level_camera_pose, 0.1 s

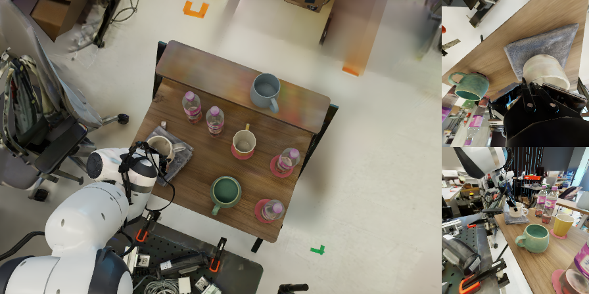R -188 1170 244, 40 89 22, -59 6 81, 9. Camera 1264, 0 97 24, 100 0 0
R453793311540589522441506581009

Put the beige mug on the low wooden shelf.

R453790310540589522441507581001
